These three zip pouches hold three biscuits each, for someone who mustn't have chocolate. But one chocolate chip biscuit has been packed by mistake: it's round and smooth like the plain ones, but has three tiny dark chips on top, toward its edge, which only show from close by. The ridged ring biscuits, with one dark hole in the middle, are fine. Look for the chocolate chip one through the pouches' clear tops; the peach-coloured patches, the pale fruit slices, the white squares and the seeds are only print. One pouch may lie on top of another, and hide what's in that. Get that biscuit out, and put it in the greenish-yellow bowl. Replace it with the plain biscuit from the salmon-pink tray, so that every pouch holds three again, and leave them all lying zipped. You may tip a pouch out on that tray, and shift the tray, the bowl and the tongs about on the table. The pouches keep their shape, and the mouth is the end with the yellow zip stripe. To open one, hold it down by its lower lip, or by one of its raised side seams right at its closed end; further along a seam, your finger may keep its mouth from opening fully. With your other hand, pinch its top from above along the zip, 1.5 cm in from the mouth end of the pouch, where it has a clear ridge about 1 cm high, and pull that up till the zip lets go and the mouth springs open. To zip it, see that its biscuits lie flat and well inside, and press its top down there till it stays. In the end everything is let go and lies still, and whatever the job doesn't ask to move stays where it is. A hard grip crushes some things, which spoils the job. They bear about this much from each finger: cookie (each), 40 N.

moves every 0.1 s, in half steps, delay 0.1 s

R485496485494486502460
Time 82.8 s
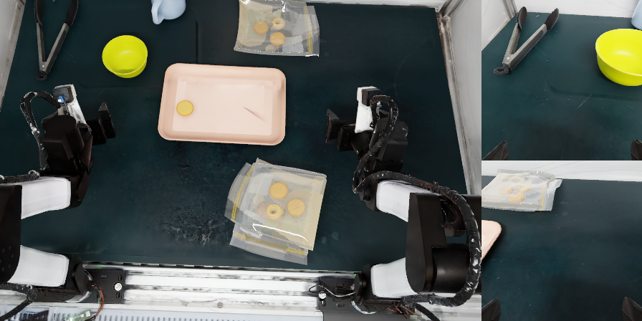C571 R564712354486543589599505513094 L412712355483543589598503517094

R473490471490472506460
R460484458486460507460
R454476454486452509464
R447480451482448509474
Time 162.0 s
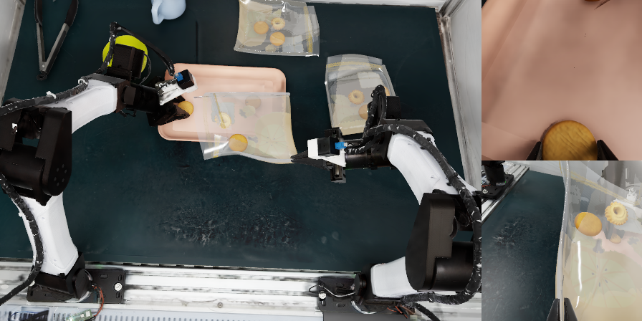C571 R529697318406534504498484599002 L468726362564574518528499404041

R517514483507514516499 L525376485506502494500
R515512483505514516499 L525376485508502494500
R515510485505514516499 L531372476506502494500
R513508487507514518499 L532380464502500496500
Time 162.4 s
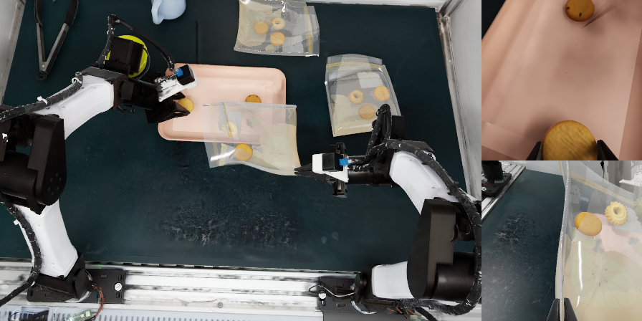C571 R530701314405531508503484599002 L469718360565574518527500404041

R515510485507514518499 L530388456
R515512483505514518499 L532384452498496498500
R515512485507514518499 L530380452498496498500
R515512483507514518499 L528384453496494498500
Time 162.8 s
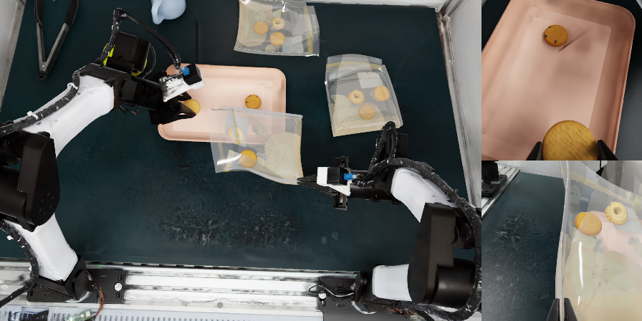C571 R532706310405527514510484598002 L474708353565574514525497403041

R512502491507510514499 L528384451496494498500
R508490504506506510499 L527384447496494500500
R504484510508504508499 L525386447496494500500
R504484508506504508499 L523384445496494500500
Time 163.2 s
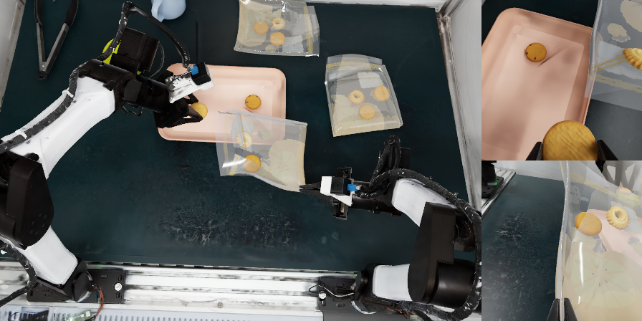C571 R534708307404524518514484598002 L480697346565576511524493403041

R504486508506504508499 L521384441496494500500
R504486506502504508499 L517388439494494500500
R502490502500502508499 L517392439494494500500
R502494500 L515400441494492500500
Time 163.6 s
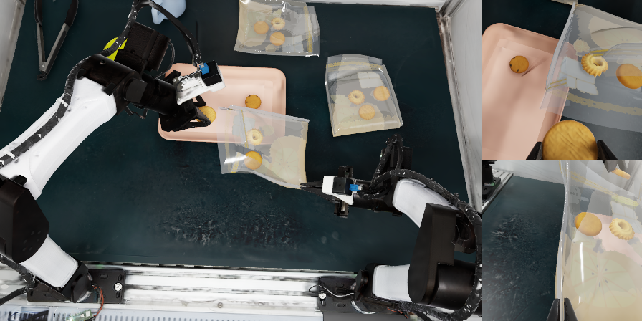C571 R534707308404521520516481597002 L485686338563577507523489403041

L511410447494492502500
L508418454496492500500
L500428466500492500500
L503442472502492498500
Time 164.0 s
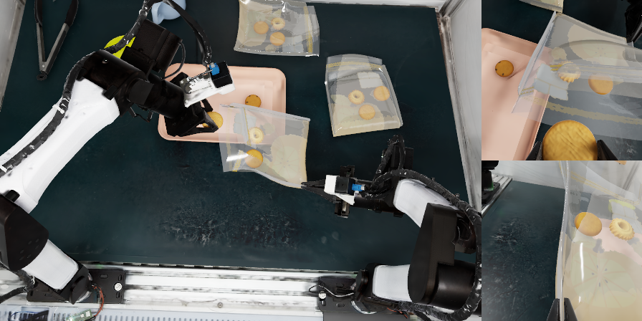C571 R534706308404519520517481597002 L488679332562579503524485404041

L507448476502494498500
L511450477504494496500
L513450481506494496500
R500498504 L511452485506494496500
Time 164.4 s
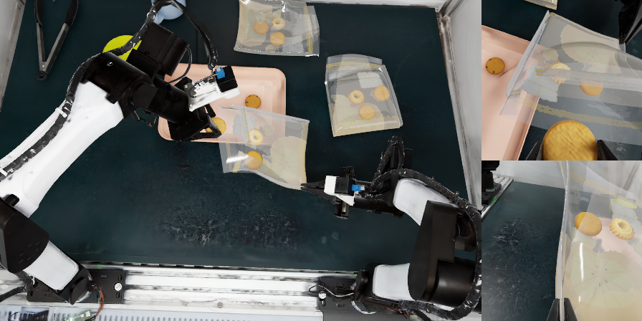C571 R534707308404519520516483597002 L490679329560580501525483405041

L511452487508494496500
L513454489508494494500
L510452492508494494500
L506452496508496494500
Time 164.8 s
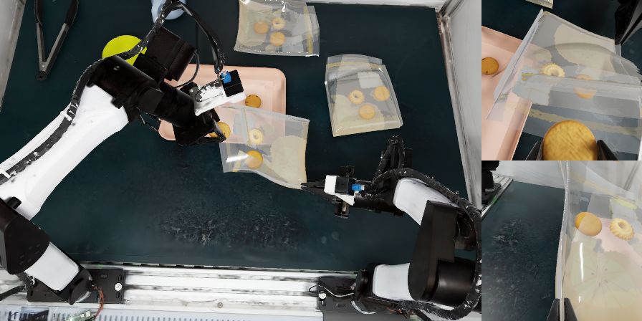C571 R534706308404519520516482597002 L492679327559581500526482405041

L502452500510496494500
L502452502510496494500
L500454500510496494500
L500454500510496494500
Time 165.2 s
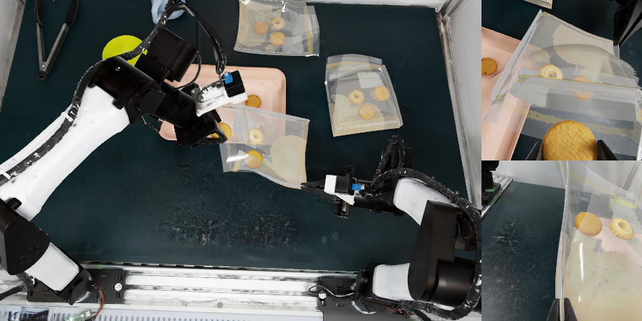C571 R534706308404519520516483597002 L492679327559581501526482405041

L500458498508496494500
L500464496506498494500
L498476496
L498492496
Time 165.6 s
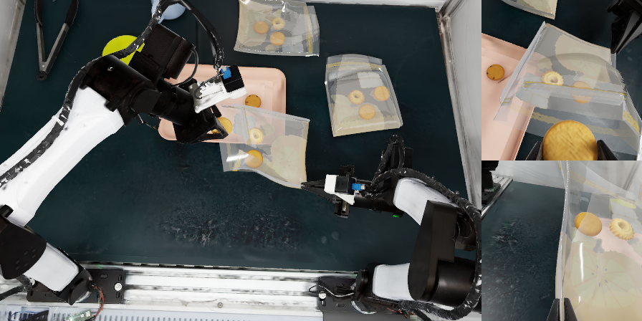C571 R534706308404519520517482597002 L493673327561579505527485405041

L498504498
L500508498
L500508498
L500506500
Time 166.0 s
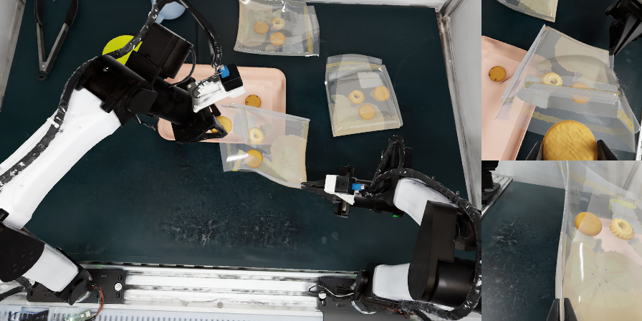C571 R534706308404519520517482597002 L492672327561579505527485405041

L500506500
L500506500
L500506500
L500506500
L500506500
L502506498
L502506498
L502506498
L500506500
L500506500
L500504500
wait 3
L504518502
L508534502502500502500
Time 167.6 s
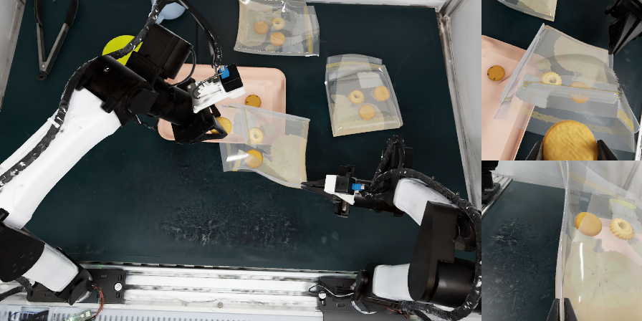C571 R534706308404519520516482597002 L492673326561579504527484405041

L516536503
L524526509
L531512516508498498500
L527512519506496500500
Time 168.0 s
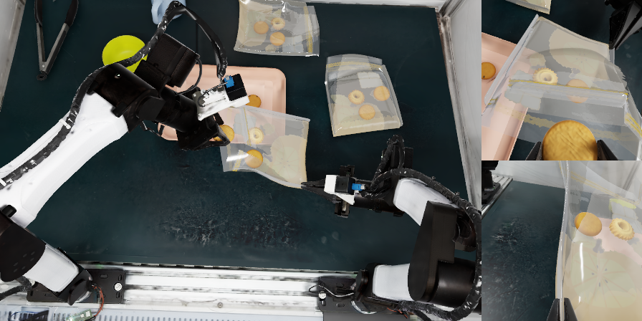C571 R534706308404519520516482597002 L494678325561579502526483405041

L523514517506494500500
L517512515504494502500
L515508515506494502500
L515510515506496502500
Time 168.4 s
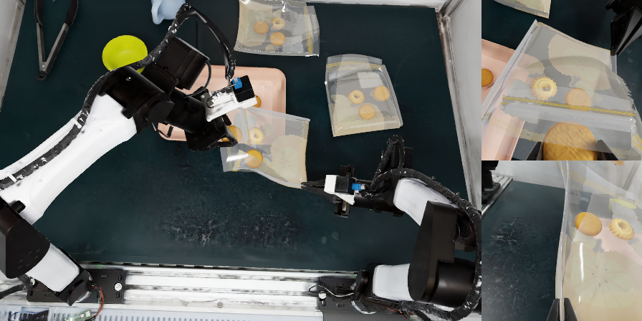C571 R534706308404519520516482597002 L497680325561579502525483405041

L517510515506496502500
L515508515506496502500
L509504516506496502500
L505502514506494502500
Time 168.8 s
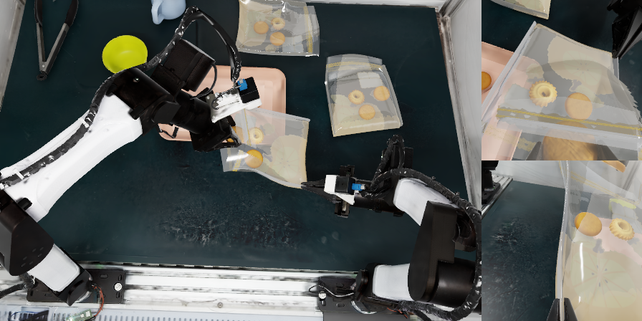C571 R534706308404519520516482597002 L499682326561579502525483405041

L503498514506494502514
L503498514506496502514
L503500512504496502509
L502500510
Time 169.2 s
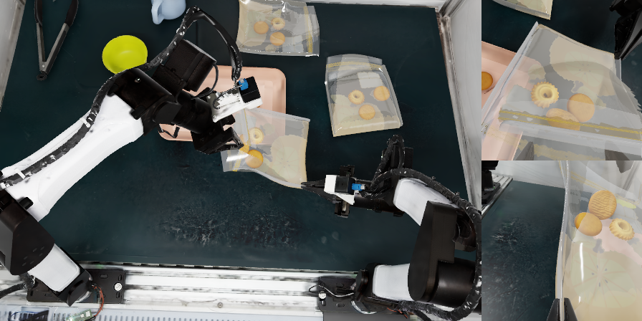C571 R534706308404519520516482597002 L500682326561579503526484405054

L502498508
L502496506
L502494504
L502494504
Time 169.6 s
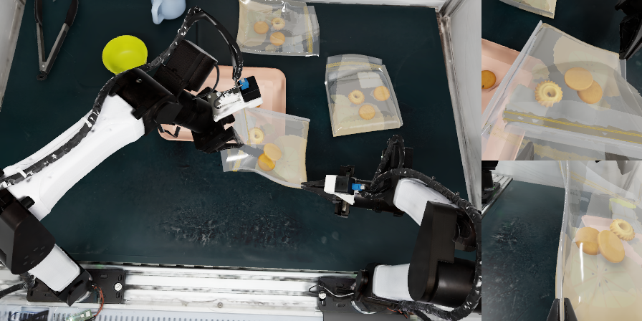C571 R534706308404520520516482597002 L500683327560580505528485405054

L502494502
L502494502
L500496500
hold
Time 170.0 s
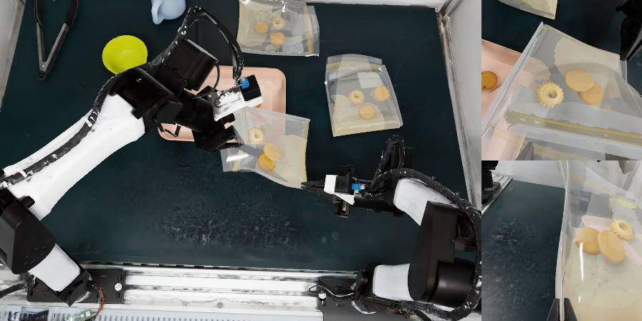C571 R534706308404520520516482597002 L500682327560580505528485405054

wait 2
R500500500 L488486499
R500502500 L476474497
L464462494
L453456488
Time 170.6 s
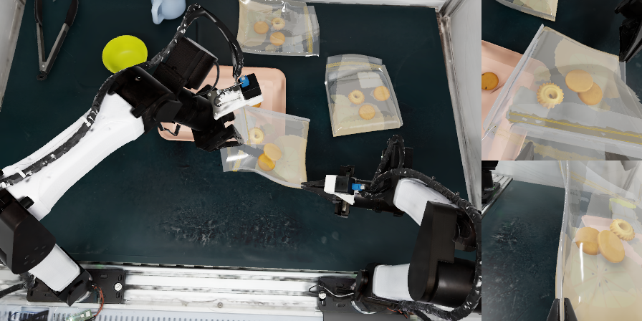C571 R534706308404520520516482597002 L499681328560580505528485405054

R497512472499494486499 L451454476502506502500
R493522448499490470499 L454450462504510502500
R491530430498486460499 L481476443508520508500
R490540418496486456499 L505506432513526513500
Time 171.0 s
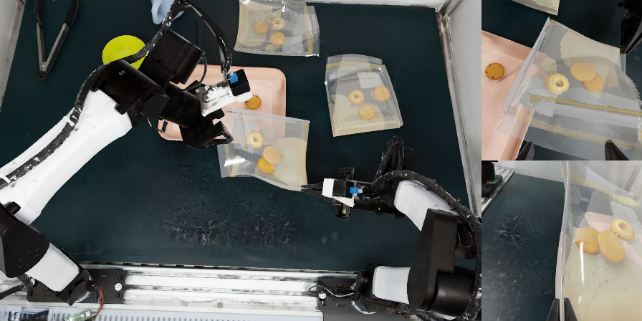C571 R534706306405526519513478597002 L494677327558581506528486405054

R492546426490488462499 L513526437513526515500
R497560442489492471499 L519548433513526519500
R500568458489494477499 L517552443515524519500
R500570468491496482499 L518548453519522515500
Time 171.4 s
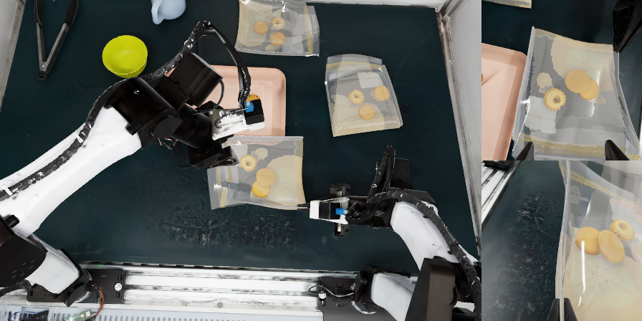C571 R532711297410541513503476597002 L498681316553585501515492402054

R501560480493498486499 L511530471514516509500
R502550492498500492499 L500516492510508505500
R502544498498500494499 L492520502508502502495
R502540498 L488534505506500502495
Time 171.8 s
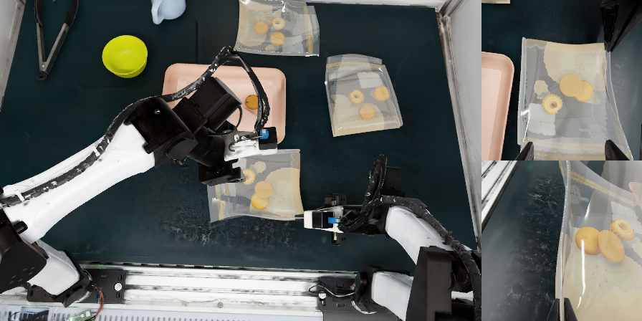C571 R532719294412546511501479598002 L502685311549587502507498400053

R502534498 L488542501504502502494
R500526496 L488528501504502502494
R500520494 L492518502506502500494
R500518492 L492518502504502500494
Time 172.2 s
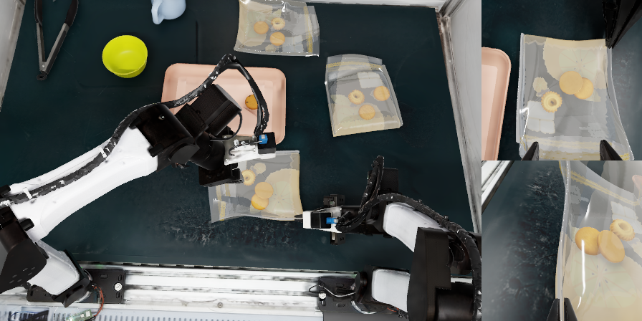C571 R533722294412546511501478597002 L501691311548588502507498400045

R500518490 L490524500504502500494
R499518488494500498499 L490524498502502500494
R499518488494500498499 L490524498502502500494
R499516488494500498499 L490522498502502500494
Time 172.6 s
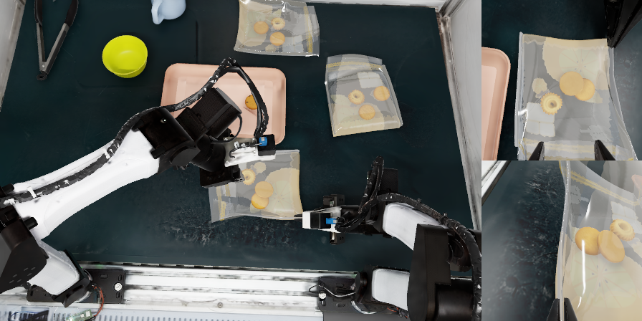C571 R533723295412546512501477597002 L501693311549587502507498400037

R499516488 L490518498502502500494
R499514488 L488514499502502502494
R499514488494500498499 L488508499502502502494
R499512488494500498499 L488508499502500502494
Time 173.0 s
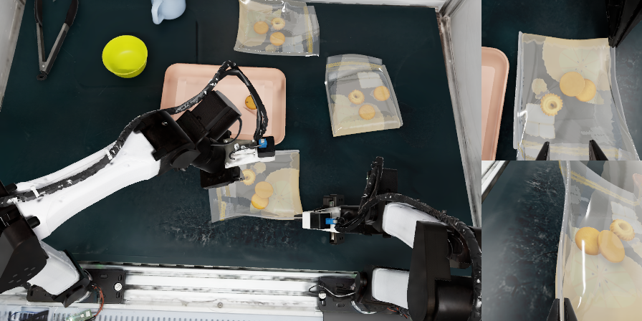C571 R533723295412546512501477597002 L502695312549587503507499400028

R499512488494500498499 L488508499502500502494
R500510490 L488508499502500502494
R500506494 L488504497500502502494
R500504498 L492498500502500500494
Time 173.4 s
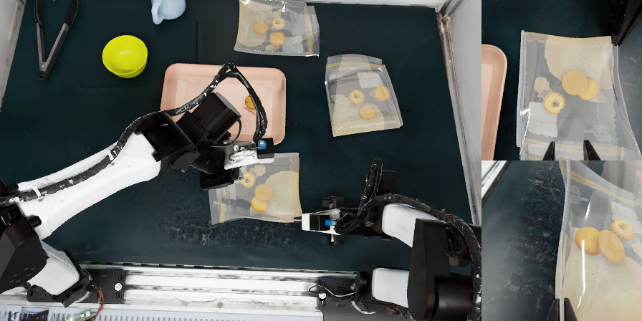C571 R533725294412547511501478598002 L501697311548588502507499400020

L496494500502500498494
L496494500502500498494
L498494500500500498495
L500496500500500500495
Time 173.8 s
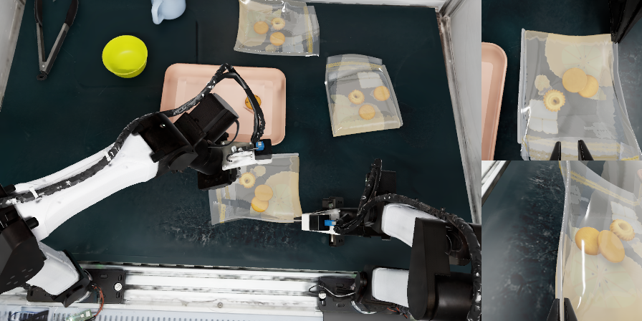C571 R533725294412547511501478598002 L500696311548587503507500400012

L502500500500500500495
L502500498500500500495
hold
hold
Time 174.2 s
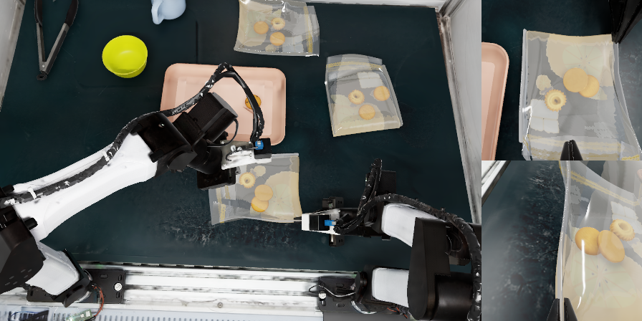C571 R533725294412547511501478598002 L500696311549587503507500400000

hold
R500498498 L490512497
L478524495500496502500
L466544494
L460550500
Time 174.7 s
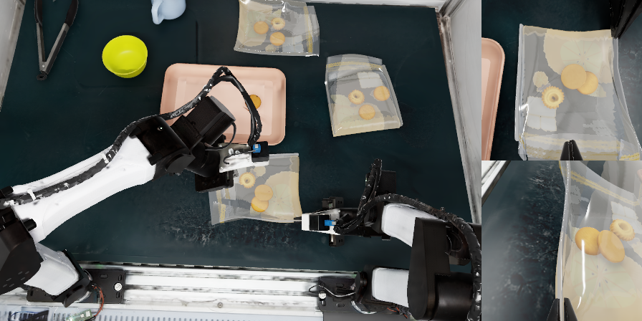C571 R533725294412547511501478598002 L497700310547588503507499400000

L472536505
L480532507
L488528507
L486530505
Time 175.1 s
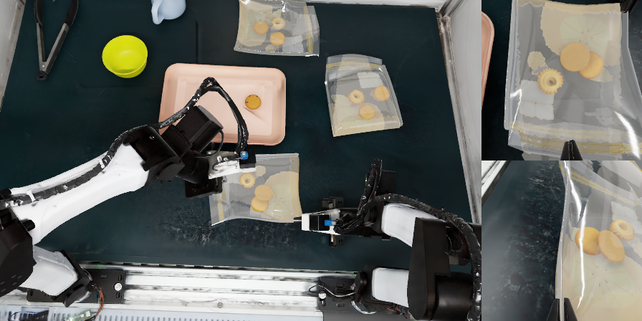C571 R533725294412547511501479598002 L492706310546588503509499400000

L486530503
L490524498
L492518496
L494512496
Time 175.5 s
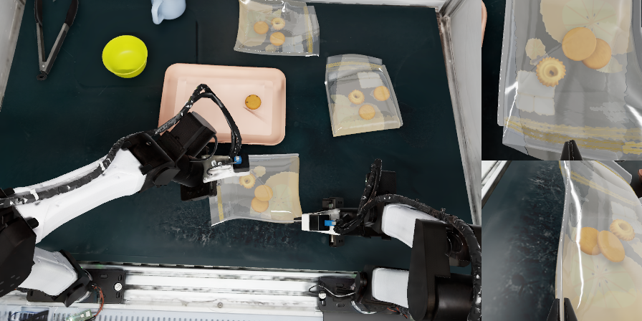C571 R533725293412547511501479598002 L490711309546589504509500400000

L494512498
L492518496
L490522495
L488522495
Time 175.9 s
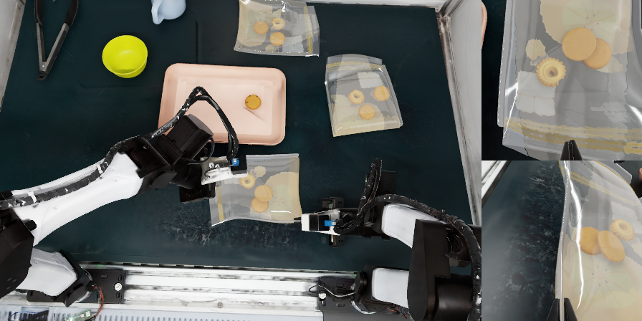C571 R533725293413547511500479598002 L490711309549587506509501400000

L490522495
L490522495494500504500
L488522495494500506500
L488522495494500506500
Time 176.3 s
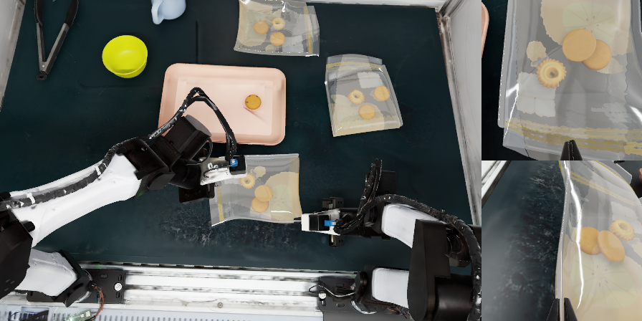C571 R533725293413547511500479598002 L490712309550586506508502400000

L488522495494500506500
L490520495494500506500
L490520495496500506500
L490520495496500506500
L490520495496500506500
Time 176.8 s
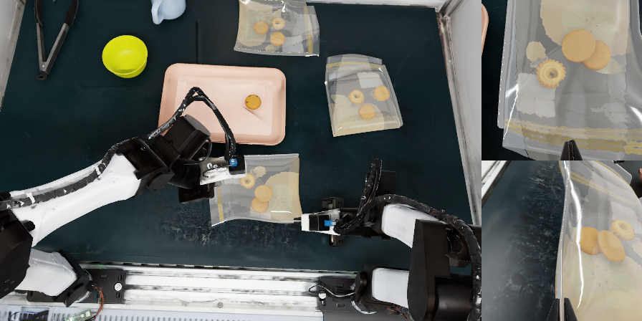C571 R533725293413547511500479598002 L490712309551586506508502400000

L490518495496500508500
L490518495496500508500
L490518495496500508500
R500494500500500500517 L502500502500500500500
R500490498500500500517 L512482507504500494500
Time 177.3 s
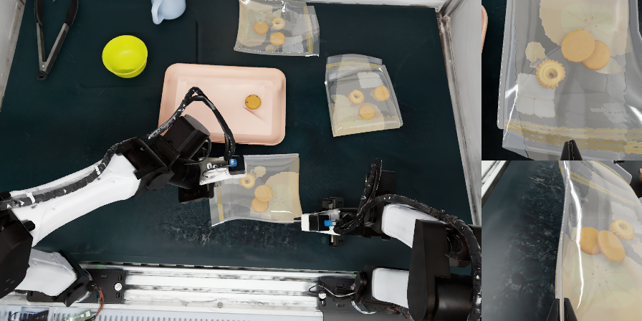C571 R533725293413547511500479598004 L490712309551586505508502400000

R500492500502500500512 L512462507504500494540
R500494508 L512442507504500494540
R500498508506498498500 L515424515504498494539
R500498510508498498500 L519410523506498492516
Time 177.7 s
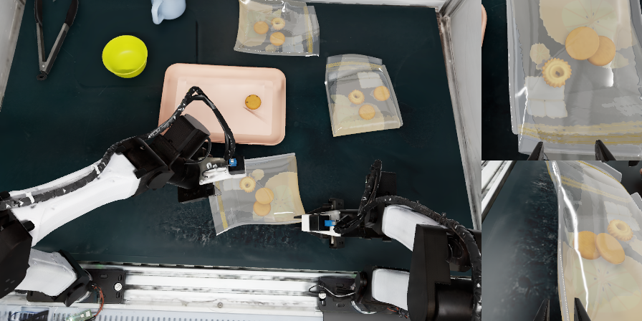C571 R532724292412547510501482598018 L489711309550586505508501400043

R500498510508498498500 L528424549506494492509
R501498512510498498500 L531448569504490494500
R500498510510498498500 L532472573502488496500
R502498510508498498500 L534494576498488498500
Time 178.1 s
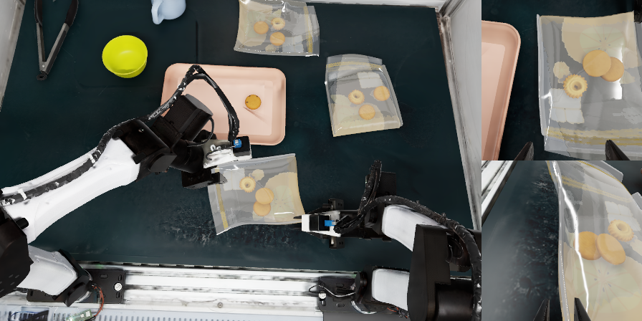C571 R532724292412547509501482598018 L493702317552585508511503401055

R502498510508500498500 L534498578500488498500
R502500508506500498500 L540492588502486496500
R502502506 L535484568504488494500
L536486570502488494500
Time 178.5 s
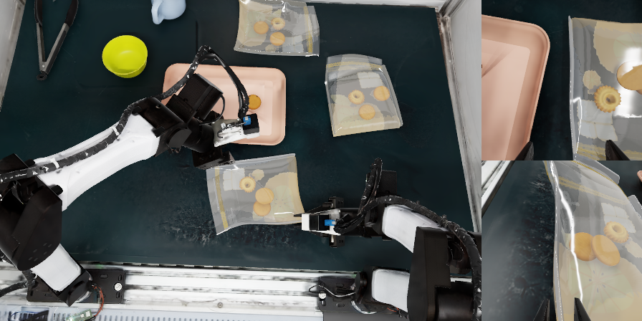C571 R532723293412547511501479598018 L497706330549586510517501401055

L538486576502486494500
L543490592502484494500
L534490570502486496500
R502492498 L529494567500486498500
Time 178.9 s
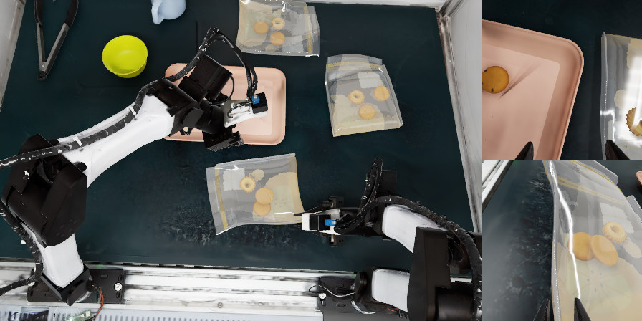C571 R532723293412547511501479598018 L501708340549586512522502402055

R502480498 L532492573500484498500
R500470498 L536494588500482498500
R500476496 L525496567500484498500
R500478492494500500539 L521500561496486500500
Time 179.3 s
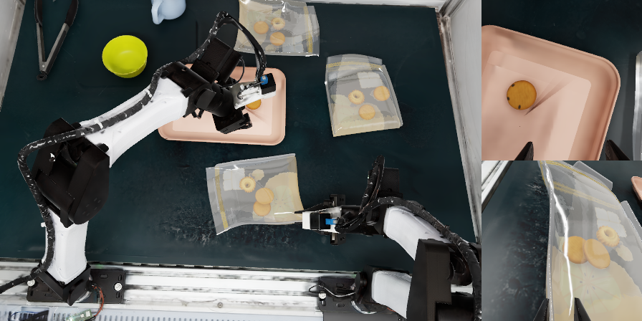C571 R533720295413547512500476597018 L505710351548586516528502404055

R499478488490500500539 L521498557496486500500
R500474490492500500521 L527496565498486498500
R500476492494500500500 L521500553498486498500
R500482490492500500500 L514508537496488500500
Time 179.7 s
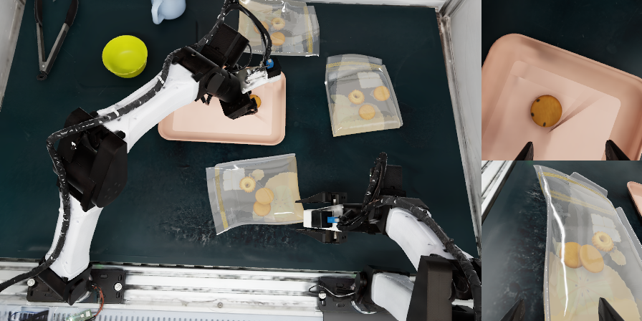C571 R533717294413547512500476597056 L508712360547587517533501405055

R500486490492500500500 L513508527498490500500
R500488492 L511506523498492500500
R500490494 L511504521500494498500
R500492494 L513500521500494498500
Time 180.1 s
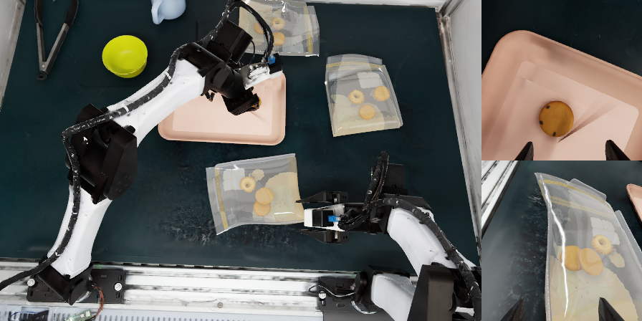C571 R533715294413547511500478598056 L509715364544588517535500406055

R500492496 L511500521502494498500
R500490496 L513500523502494496500
R502490496 L513500521502494496500
R500492496 L513496521502494496500
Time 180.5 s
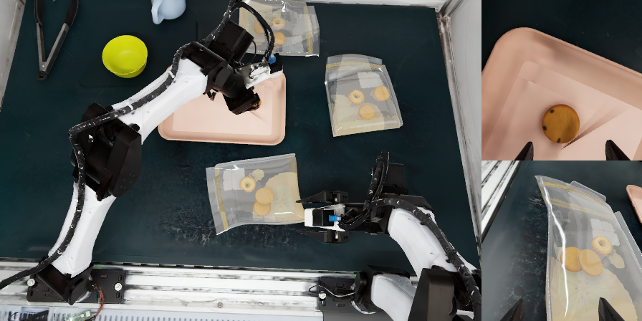C571 R533714294413547511500478598056 L509718365543589516536499407055

R500496496 L513490517502494496500
R500496496 L513484515504494496500
R502498498 L511484511504496496500
R502496498 L511484511502496496500
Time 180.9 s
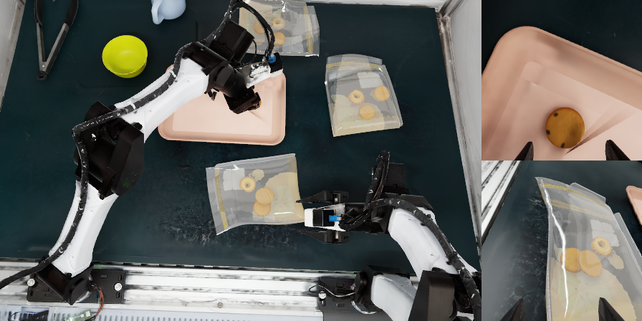C571 R532713294413547511500478598056 L509719366543589517537499407055

R500498498 L513484511502496496500
L510486509502496496500
L506494504
hold
